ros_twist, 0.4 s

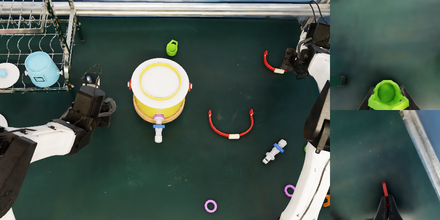R 569 -482 15, 52 -17 -84, -32 -95 -1, 5. L 417 151 18, 70 -7 -71, -9 -100 1, 35. Camera -4 4 866, 43 -6 -90, -3 -100 5

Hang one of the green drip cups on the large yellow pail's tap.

right_twist: {linear: {x: 0.000, y: 0.000, z: 0.000}, angular: {x: 0.00, y: 0.00, z: 0.00}}
right_gripper: {position: 0.000}
left_twist: {linear: {x: -0.001, y: -0.001, z: 0.000}, angular: {x: 0.00, y: 0.00, z: 0.00}}
left_gripper: {position: 0.020}
